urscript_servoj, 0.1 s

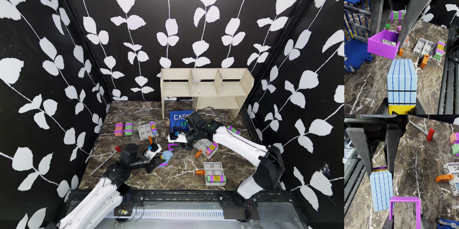R joints 44 92 78 -45 -39 -50, 211 40 203, -13 74 -66, 97 22 6, 31. L joints -30 33 24 -22 35 10, 156 106 171, 34 -84 -42, -89 -43 14, 26. Camera -134 55 883, 64 0 -77, 1 -100 1
servoj([0.7747, 1.6089, 1.3654, -0.7778, -0.6757, -0.8741]) # right
rq_move(171) # right
servoj([-0.5248, 0.5738, 0.4257, -0.3852, 0.6066, 0.1773]) # left
rq_move(185) # left

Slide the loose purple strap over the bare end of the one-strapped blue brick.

servoj([0.8283, 1.5432, 1.2924, -0.6616, -0.7523, -0.8521]) # right
rq_move(214) # right
servoj([-0.5195, 0.5788, 0.4186, -0.4000, 0.6028, 0.1751]) # left
rq_move(228) # left
